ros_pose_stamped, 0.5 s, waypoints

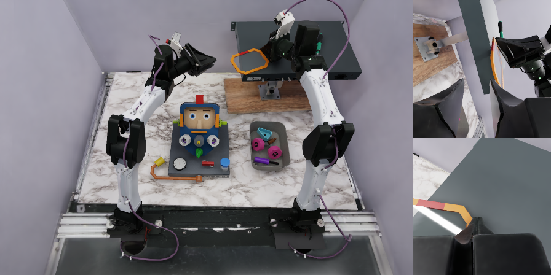R 576 -184 335, 80 54 -26, 56 -83 0, 0. L 536 21 310, 61 -80 -2, -28 -24 93, 35. Camera -164 42 956, 49 -1 -87, -1 -100 1
right_pose: {position: {x: 0.5761, y: -0.1845, z: 0.3346}, orientation: {x: -0.760, y: -0.235, z: -0.580, w: 0.178}}
right_gripper: {position: 0.0000}
left_pose: {position: {x: 0.5356, y: 0.0212, z: 0.3100}, orientation: {x: 0.708, y: 0.098, z: 0.344, w: 0.610}}
left_gripper: {position: 0.0347}

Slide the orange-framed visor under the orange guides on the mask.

right_pose: {position: {x: 0.5753, y: -0.1838, z: 0.3296}, orientation: {x: -0.766, y: -0.234, z: -0.570, w: 0.184}}
left_pose: {position: {x: 0.5290, y: -0.0115, z: 0.3122}, orientation: {x: 0.708, y: 0.070, z: 0.325, w: 0.623}}
left_gripper: {position: 0.0360}
